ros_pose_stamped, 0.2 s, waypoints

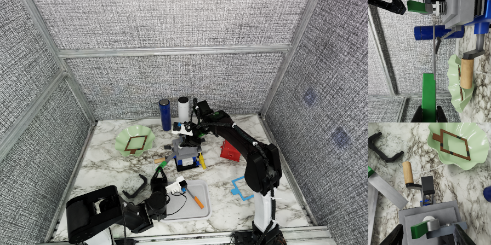R 394 -7 206, 11 68 -72, 99 0 16, 54. L 267 99 158, 100 3 -2, -2 5 -100, 14. Camera -124 6 885, 68 -3 -73, -5 -100 -1
right_pose: {position: {x: 0.3942, y: -0.0070, z: 0.2060}, orientation: {x: -0.636, y: -0.675, z: -0.311, w: 0.208}}
right_gripper: {position: 0.0536}
left_pose: {position: {x: 0.2675, y: 0.0987, z: 0.1577}, orientation: {x: -0.499, y: 0.513, z: -0.475, w: 0.513}}
left_gripper: {position: 0.0137}

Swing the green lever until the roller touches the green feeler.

right_pose: {position: {x: 0.3948, y: -0.0074, z: 0.1999}, orientation: {x: -0.623, y: -0.674, z: -0.340, w: 0.206}}
right_gripper: {position: 0.0546}
left_pose: {position: {x: 0.2800, y: 0.0892, z: 0.1555}, orientation: {x: -0.505, y: 0.495, z: -0.493, w: 0.507}}
left_gripper: {position: 0.0000}
